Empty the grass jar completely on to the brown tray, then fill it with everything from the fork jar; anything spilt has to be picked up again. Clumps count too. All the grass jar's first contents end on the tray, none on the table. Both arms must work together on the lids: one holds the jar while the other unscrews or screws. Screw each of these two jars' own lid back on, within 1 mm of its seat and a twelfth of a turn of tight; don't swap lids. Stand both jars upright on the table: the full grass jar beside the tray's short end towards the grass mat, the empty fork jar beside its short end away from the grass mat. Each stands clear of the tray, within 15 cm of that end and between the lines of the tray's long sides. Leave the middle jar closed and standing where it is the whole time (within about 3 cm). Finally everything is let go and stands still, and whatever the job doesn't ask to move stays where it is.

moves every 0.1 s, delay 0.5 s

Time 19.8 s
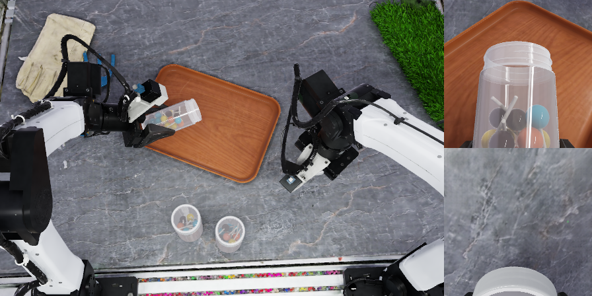C569 R553704319500600499433501574056 L475700341583552521529494404055

R499498503 L502498497
R499498503 L502498498
R499498503 L502498500
R499498503
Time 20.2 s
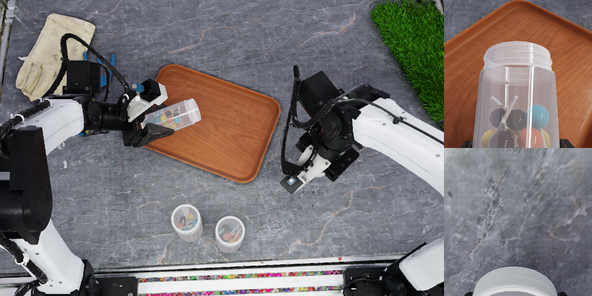C569 R553704318500600498433502574056 L474699341583552520528493404055

R499499502
hold
hold
hold
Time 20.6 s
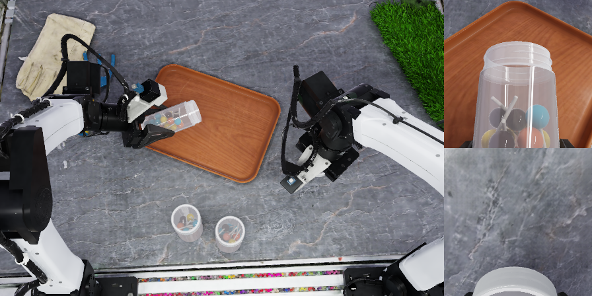C569 R553704318500600498433501574056 L475699340584551519527491404055

R500503501 L501500501500501502490
R500506501 L502500502500501504490
R499515501 L502502503500502508490
R500523499 L502506502500504513490
R501529497 L501510500500504516490
R502529497 L499513499499504518490
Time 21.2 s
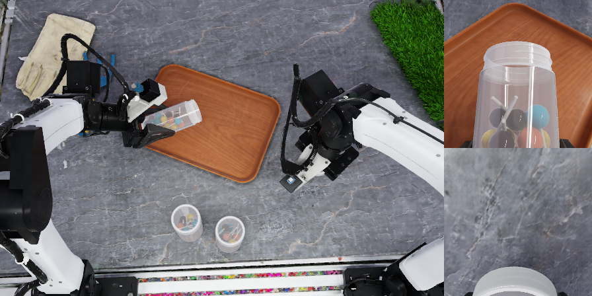C569 R553704319500600499433501574056 L475699341584551519527491404055

R500522499 L496514497499504519490
R500516500 L495514498499504518490
R500510499 L495513498499504518490
R501508497 L495513498499503517490
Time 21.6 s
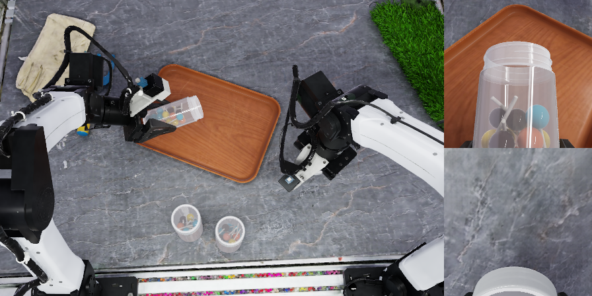C569 R553708319500600499433500574056 L477697343581555517524494403055

R502508495499500500527 L495513498499503517490
R503508495499500500527 L494512498500503517490
R503507494498500500523 L494511499500504517490
R501505495 L494509498500504517490
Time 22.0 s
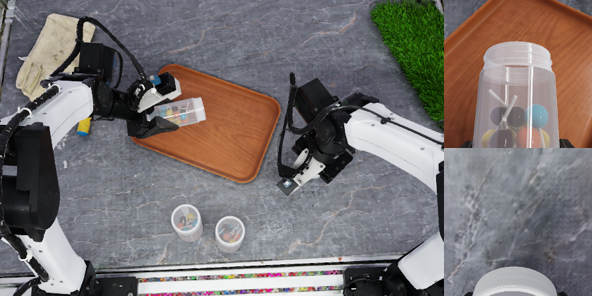C569 R552712320499600500433499574056 L477698344574566514520498402055

R500502498 L494508498500504517490
R500502498 L493507497501504517490
R500502498 L492506498501504517490
R499501498 L491505498501504517490
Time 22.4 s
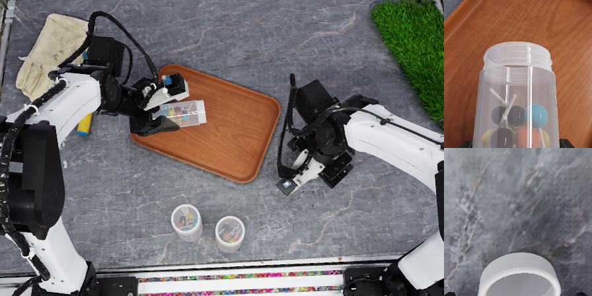C569 R553713319499600500433500574082 L478700344566574511517500401055

R499494499 L490504498501504517490
R499486499 L490503498501504517490
R500472500 L489503497501505517490
R499457501 L489502497501505518490
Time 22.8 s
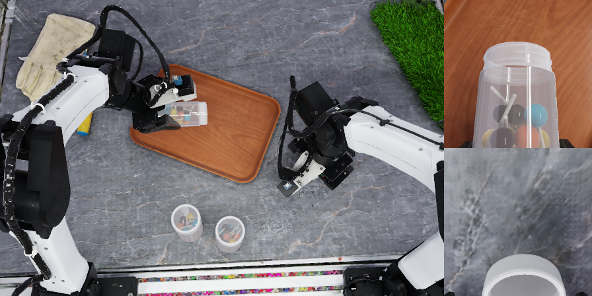C569 R553713319499600500433500574082 L478700344557581509512503401055

R498457503 L489503496500504515490
R499460501 L488501496501505517490
R502468497 L487500496502506520490
R502477496 L487497496503507523490
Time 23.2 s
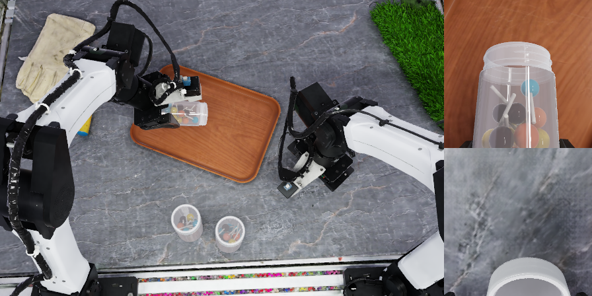C569 R553713318500600497433502574082 L478699345548587509507506400055

R501482498 L486495496504508524490
R500485499 L483494495503508526490
R500486501 L481494495503508527490
R499486502503500501500 L481493495504509527490
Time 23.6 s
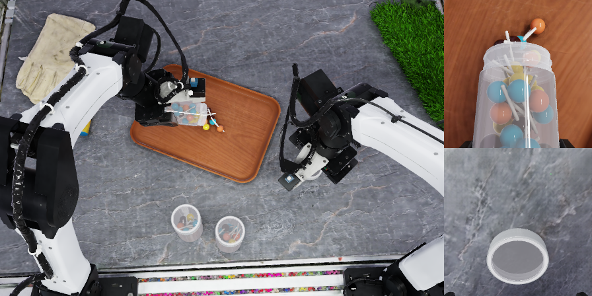C569 R552703319499600499433501574082 L478698345538592508501509400055

R499488503503500501500 L481493493504509528490
R499493502 L481491493504510529490
R501498500 L482487494506510530490
L484484495507511530490
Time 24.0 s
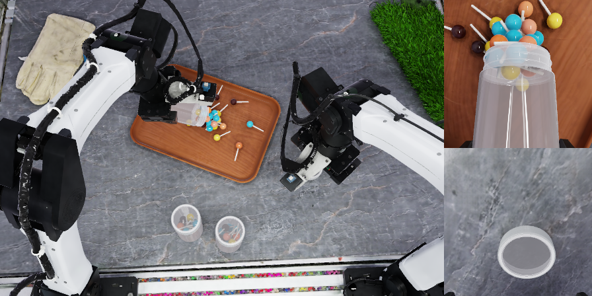C569 R553702318500600496433503574082 L478694345522597511490513401055

L484483495507510530490
L483487497505508525490
L483489498505506523490
L483491497504505521490
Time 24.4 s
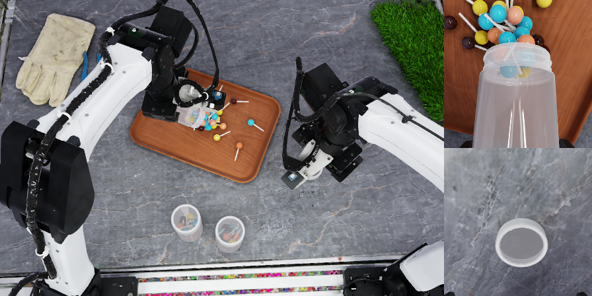C569 R553698319499600499433500574082 L478690344504599514477515404055

L484490498504505520490
L487489498504505518490
L487490499504504516490
L487490499504504516490
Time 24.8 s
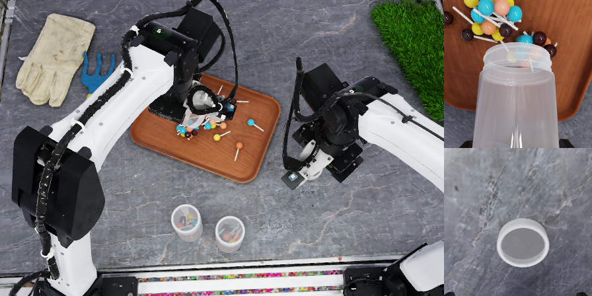C569 R553698319499600499433500574082 L479686343488597520465515408055

L488490499504504516490
L489492499503503515490
L488494500502502512490
L487496500502501511490
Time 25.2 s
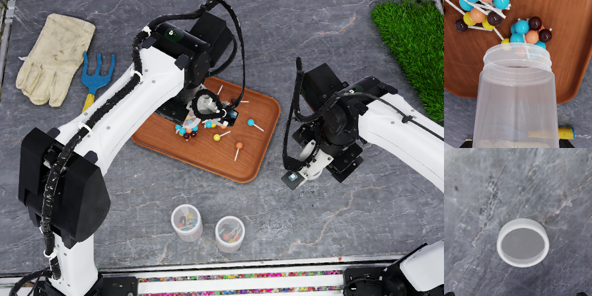C569 R553698319499600499433500574082 L479683342479595524459514410055

L486497501502501509490
L487497501502501509490
L488497501501500508490
L489498500501500507490
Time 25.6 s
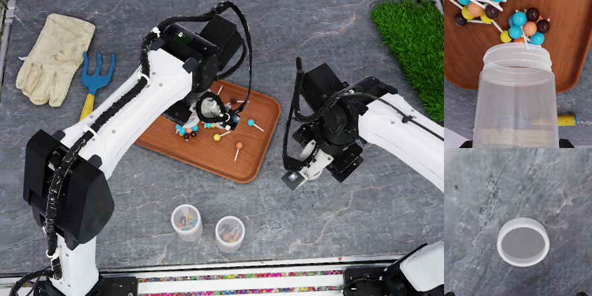C569 R553698319499600499433500574082 L479681342474593527455513412055

L492499500501500506490
L495499500501500504490
L498500500
hold
